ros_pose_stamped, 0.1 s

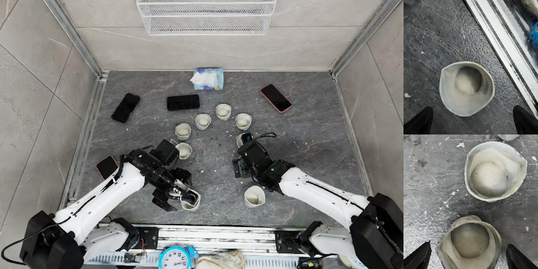R 274 -114 46, 47 12 -88, 26 -97 1, 79. L 135 123 96, -26 -42 -87, -87 49 2, 91. Camera 23 36 842, 42 3 -91, 2 -100 -2
right_pose: {position: {x: 0.2736, y: -0.1145, z: 0.0462}, orientation: {x: -0.960, y: -0.127, z: -0.247, w: 0.030}}
right_gripper: {position: 0.0793}
left_pose: {position: {x: 0.1347, y: 0.1227, z: 0.0958}, orientation: {x: 0.490, y: -0.833, z: 0.121, w: 0.228}}
left_gripper: {position: 0.0907}

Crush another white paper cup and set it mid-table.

right_pose: {position: {x: 0.2716, y: -0.1175, z: 0.0608}, orientation: {x: -0.960, y: -0.125, z: -0.250, w: 0.031}}
right_gripper: {position: 0.0802}
left_pose: {position: {x: 0.1356, y: 0.1135, z: 0.0905}, orientation: {x: 0.496, y: -0.828, z: 0.126, w: 0.226}}
left_gripper: {position: 0.0914}
